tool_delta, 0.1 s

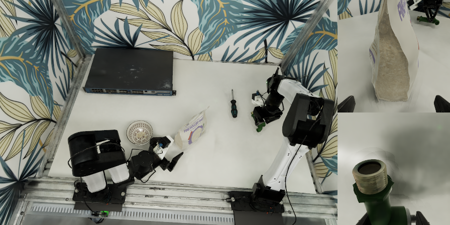R 449 834 452, 3 99 -15, 97 0 24, 48. L 32 797 316, 71 27 65, 67 0 -74, 91. Camera 869, 2 86 52, 100 -2 0

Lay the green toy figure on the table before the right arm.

R499505508500499502482 L496498498501499500500
